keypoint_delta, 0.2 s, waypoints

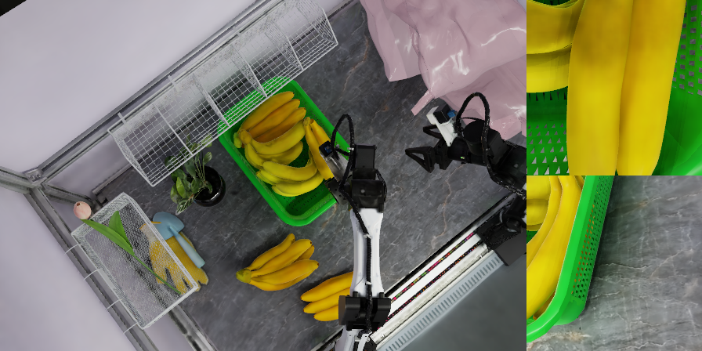R 380 1384 286, -75 59 31, 60 41 69, 91. L 195 1421 198, -10 96 26, 81 -7 58, 59. Camera 1587, 0 99 14, 100 0 0

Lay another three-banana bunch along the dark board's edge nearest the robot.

R500500500 L498510504521501511480503482
